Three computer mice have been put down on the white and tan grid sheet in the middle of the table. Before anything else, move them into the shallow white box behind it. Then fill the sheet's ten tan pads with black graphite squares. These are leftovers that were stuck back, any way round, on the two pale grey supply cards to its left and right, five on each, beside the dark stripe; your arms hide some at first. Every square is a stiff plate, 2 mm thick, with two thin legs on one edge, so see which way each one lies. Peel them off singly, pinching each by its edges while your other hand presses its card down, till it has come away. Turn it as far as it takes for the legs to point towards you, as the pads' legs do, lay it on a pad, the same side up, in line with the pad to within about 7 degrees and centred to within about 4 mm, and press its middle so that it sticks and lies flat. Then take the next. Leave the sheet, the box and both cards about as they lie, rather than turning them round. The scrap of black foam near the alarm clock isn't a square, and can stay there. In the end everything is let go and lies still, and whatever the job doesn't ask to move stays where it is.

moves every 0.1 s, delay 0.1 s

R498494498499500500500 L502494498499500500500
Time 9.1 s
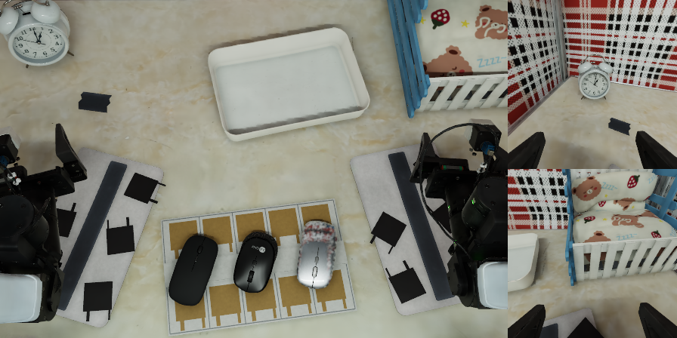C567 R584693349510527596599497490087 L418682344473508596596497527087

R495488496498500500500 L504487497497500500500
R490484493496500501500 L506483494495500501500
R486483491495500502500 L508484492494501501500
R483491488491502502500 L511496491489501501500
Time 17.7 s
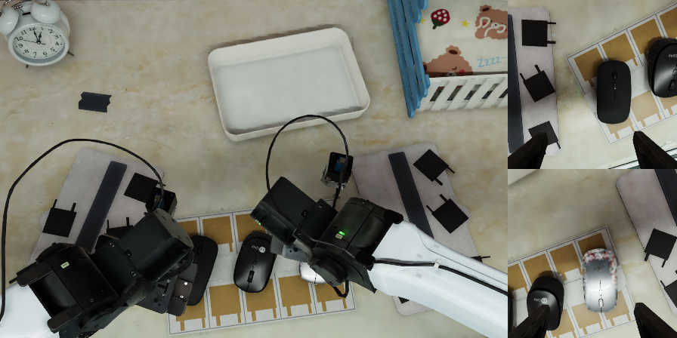C567 R527693308506593535597502477078 L468692295510593534595502468081

R506503496
R505502497
R503502498
R502501499
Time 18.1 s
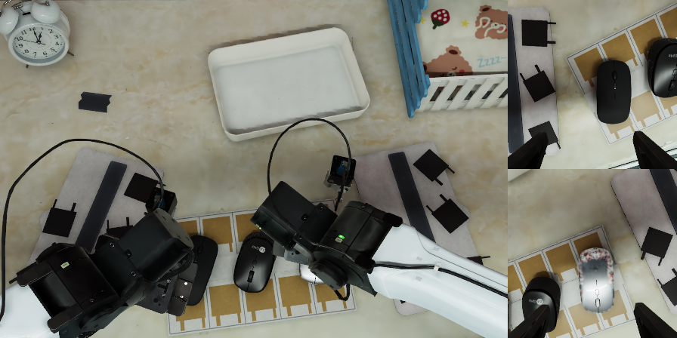C567 R529693307509593535597500476078 L468692295510593534595502468081

hold
hold
R500506502500499500500
R501513503499498500500
R501526506499497499500
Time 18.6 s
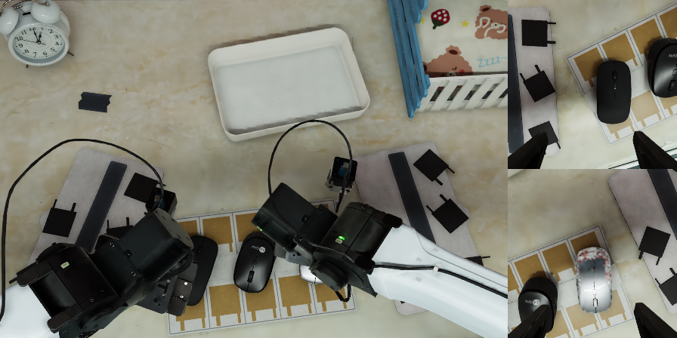C567 R529694307510593535597499476078 L468692295510593534595502468081

R499535509499496500500
R496540509499496501500
R494542509499497501500
R492535508500498502500
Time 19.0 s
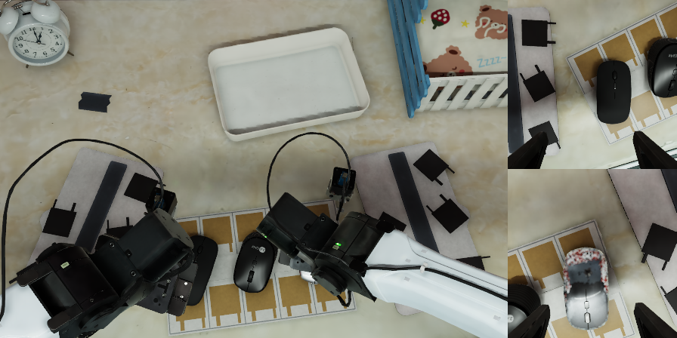C567 R532704306511593534597496478078 L468692295510593534595502468081

R490528508500498503500
R491520507500498503500
R493516506
R495513505
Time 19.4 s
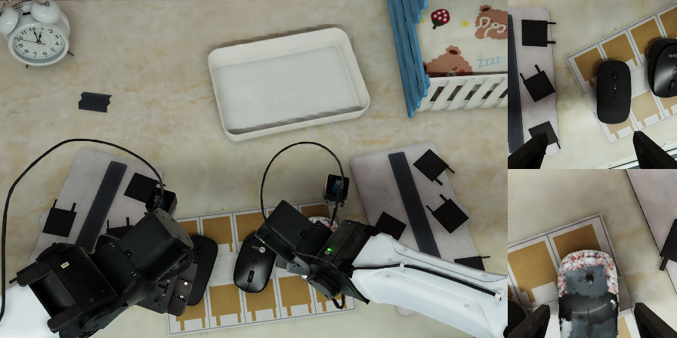C567 R530711308510593535598498479078 L468692295510593534595502468081

R497512503
R497510503498499500474
R498509502498499500474
R499509502498499500485
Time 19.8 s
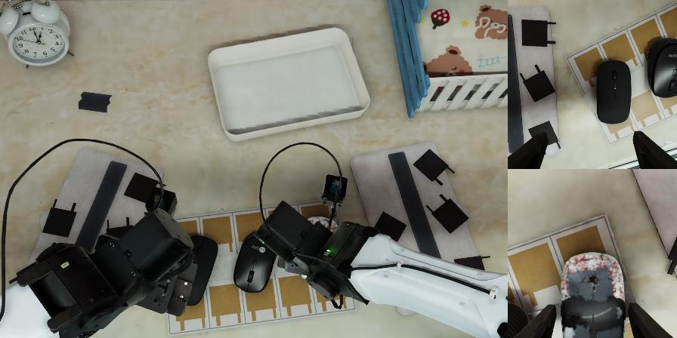C567 R530712308509593536598499479061 L468692295510593534595502468081

R499508502
R499508502
R499508501
R499496500498500500506
